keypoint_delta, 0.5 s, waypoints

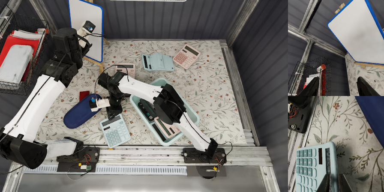R -175 814 304, -34 81 -47, -29 38 88, 13. L -292 505 532, -30 28 91, 63 78 -3, 58. Camera 870, 0 89 46, 100 0 0

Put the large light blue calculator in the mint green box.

R509473496480511533487497513 L500500500503503500497497500
